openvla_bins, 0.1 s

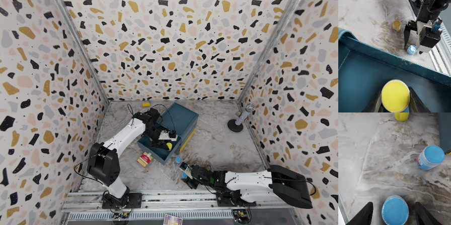R 95 366 815, -57 21 79, 52 -66 55, 57. L -6 183 768, 64 64 42, -25 69 -67, 34. Camera 885, 1 -64 -77

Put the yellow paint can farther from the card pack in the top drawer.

128 127 127 128 128 128 145 128 128 128 128 129 128 0
